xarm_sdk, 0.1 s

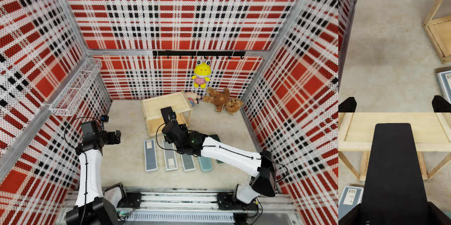R 302 34 254, 80 17 -57, 27 -96 9, 69. L 288 379 210, 69 0 -72, 1 -100 1, 86. Camera -106 52 882, 64 1 -77, 2 -100 0
right.set_servo_cartesian([302.4, 34.1, 253.5, 171.4, -54.6, 22.8])
right.set_gripper_position(677)
left.set_servo_cartesian([288.4, 379.4, 209.6, 179.6, -43.7, 0.8])
left.set_gripper_position(848)

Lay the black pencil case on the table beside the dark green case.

right.set_servo_cartesian([281.4, 8.6, 284.1, 179.2, -59.9, 14.1])
right.set_gripper_position(271)
left.set_servo_cartesian([288.6, 379.5, 209.6, 179.6, -43.8, 0.7])
left.set_gripper_position(846)
